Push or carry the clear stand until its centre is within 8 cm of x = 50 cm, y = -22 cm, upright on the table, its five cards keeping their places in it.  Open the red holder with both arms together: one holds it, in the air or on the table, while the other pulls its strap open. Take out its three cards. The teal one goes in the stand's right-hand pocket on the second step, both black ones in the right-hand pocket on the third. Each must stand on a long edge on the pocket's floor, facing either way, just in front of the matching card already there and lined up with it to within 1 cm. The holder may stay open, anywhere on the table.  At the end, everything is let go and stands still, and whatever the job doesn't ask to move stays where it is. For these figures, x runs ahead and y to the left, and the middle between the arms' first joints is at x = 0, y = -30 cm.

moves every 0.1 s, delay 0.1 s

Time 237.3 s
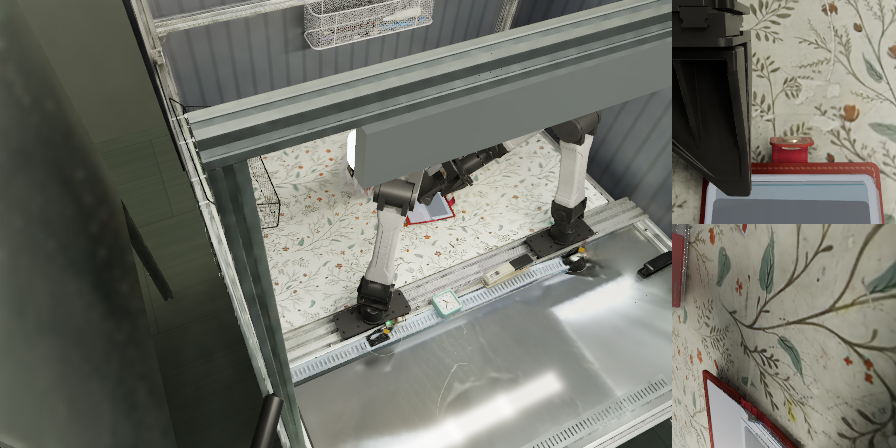C553 R582786498420557481556582512000 L572786489561578515525499403000

R504507497 L500511497497500501500
R504507497 L500511497497500501500
R504507497 L500511497497500501500
R504507497 L500511497497500501500
R504507497 L500510497497500501500
R503506497 L499510497497500501500
R503506497 L499510497497500501500
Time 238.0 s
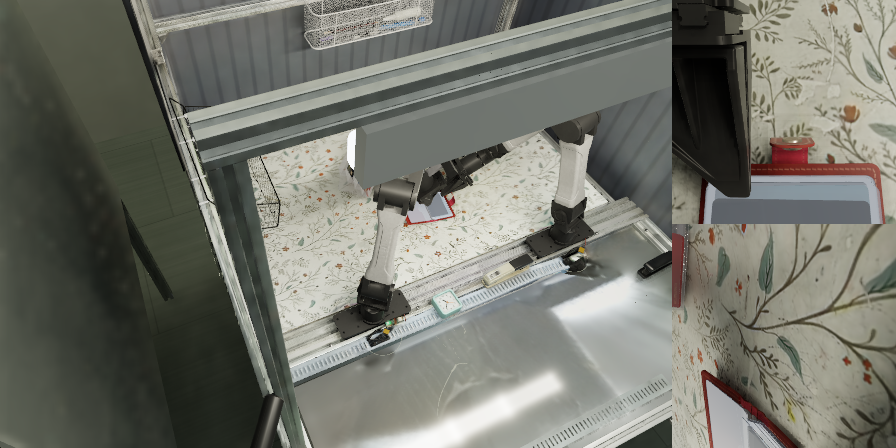C553 R582786498420557480556582512000 L572787489562577514525498403000

R503506497 L499509497497500502500
R503506497 L499510497497500502500
R503506497 L499509497497500502500
R504506497 L499510497497500502500
R503506497 L499510497497500502500
R504506497 L499509497498500502500
R504506497 L499509497498500502500
R503506497 L499510497498500502500
R504507497 L497509497498500502500
R504506497 L495509496498500502500
R503506497 L494509496498500502500
R503506497 L492510495497500502500
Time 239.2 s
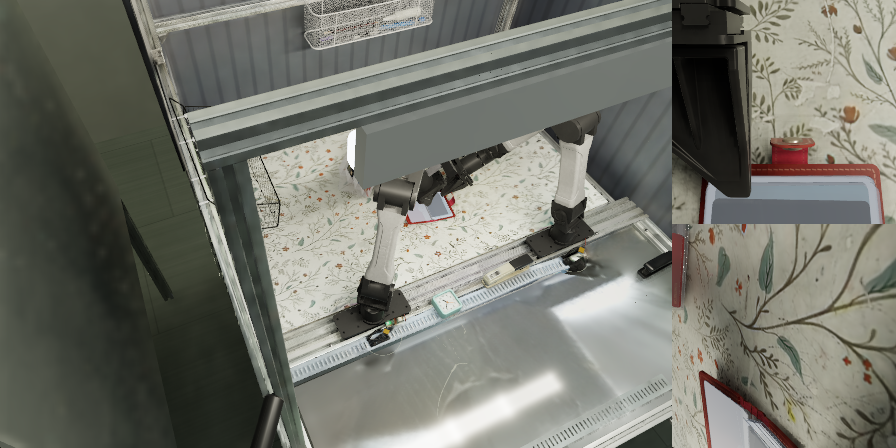C553 R582786498420557480556582512000 L572787489563577514525498403000

R503506497 L490510494497500503500
R504506497 L488510494498500503500
R503506497 L487510493498500503500
R503506497 L486509492498500504500
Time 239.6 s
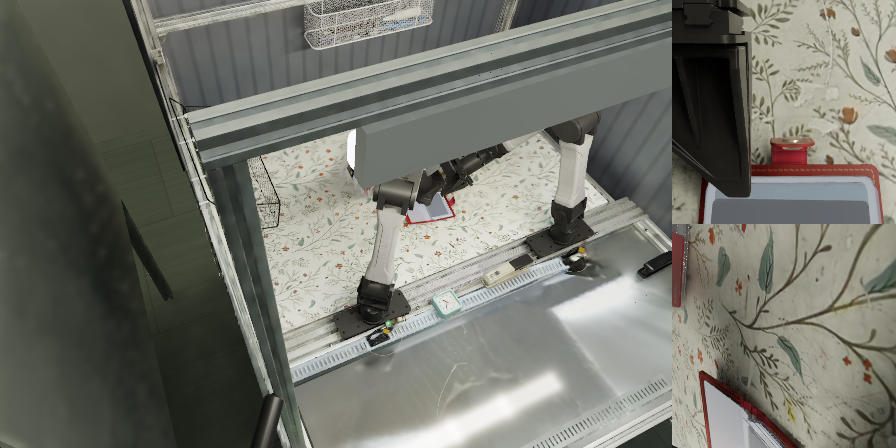C553 R582786498420557480556582512000 L572787489564575514524497403000

R503506497 L486509492498500505500
R503506497 L486509492497499506500
R503506497 L486509493497499506500
R503506497 L486509493497499506500
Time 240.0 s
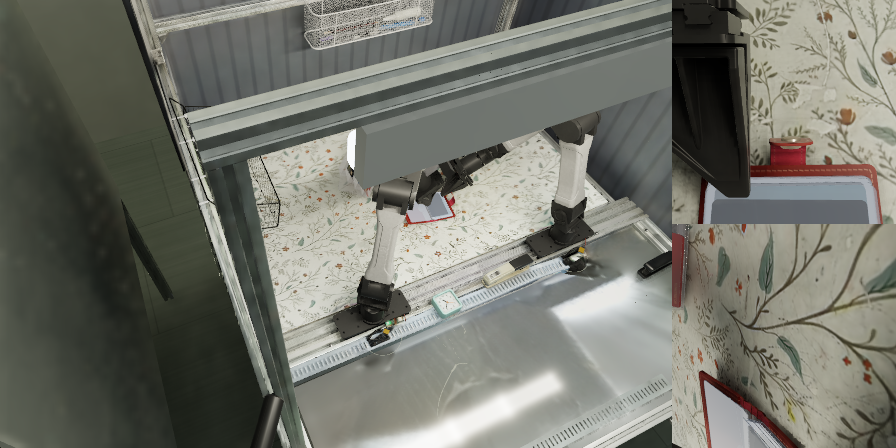C553 R582786498420557480556582512000 L572787489566574513523497403000

R503506497 L486509493497499506500
R503506497 L486509493497499506500
R503506497 L486509493497499506500
R504506497 L487509493497498506500
R503506497 L487509493497498506500
